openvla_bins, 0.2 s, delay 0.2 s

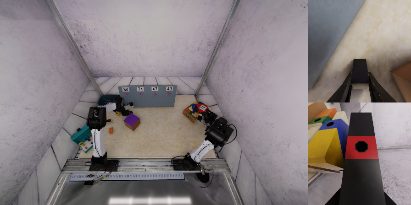R 475 83 910, -4 -69 73, 10 -73 -68, 30. L -265 110 1069, 44 36 82, 52 64 -56, 30. Camera 893, 0 -66 -75

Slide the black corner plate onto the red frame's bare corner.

129 124 125 130 130 126 0 128 128 128 128 128 128 67
